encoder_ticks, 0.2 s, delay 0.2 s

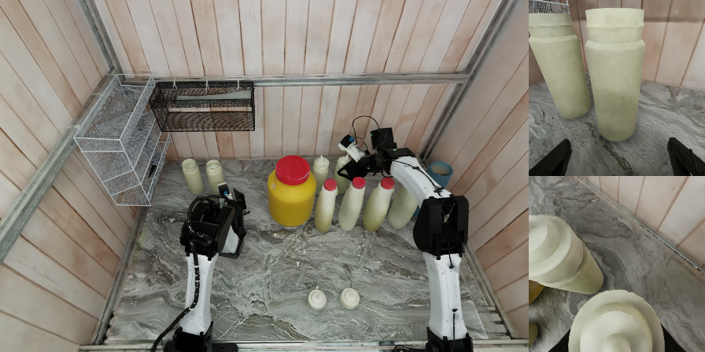R joints 9 138 124 -39 -26 -30, 586 -145 124, 47 52 -71, 74 -68 -1, 56. L joints -10 133 51 74 -34 -4, 513 303 52, 91 39 -11, 39 -92 0, 90. Camera -139 101 911, 66 4 -75, 3 -100 -3
2147,3613,3464,1601,1750,1706,56,1931,3556,2623,2895,1663,2002,90

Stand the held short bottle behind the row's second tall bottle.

2146,3612,3463,1602,1751,1707,73,1931,3556,2623,2895,1663,2002,90
